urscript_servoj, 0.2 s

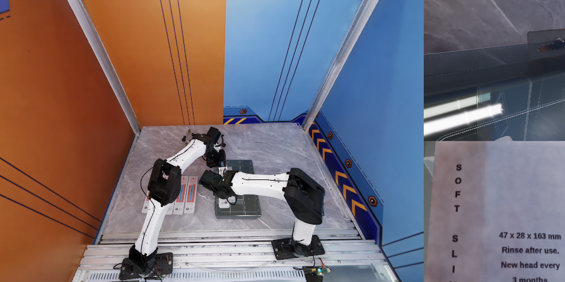R joints 57 104 70 -43 33 56, 277 -49 81, 56 -15 -82, -9 -99 12, 73. L joints -35 135 119 -55 24 -36, 395 -53 77, 1 -48 -88, -4 -88 48, 0. Camera -123 35 847, 67 -4 -74, -10 -99 -3
servoj([0.9925, 1.8121, 1.2294, -0.7557, 0.5717, 0.9723]) # right
rq_move(62) # right
servoj([-0.6144, 2.3642, 2.0736, -0.9563, 0.4180, -0.6313]) # left
rq_move(255) # left

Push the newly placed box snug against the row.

servoj([1.0039, 1.8256, 1.2419, -0.7718, 0.5909, 0.9680]) # right
rq_move(95) # right
servoj([-0.6139, 2.3968, 2.0519, -0.9871, 0.3969, -0.6233]) # left
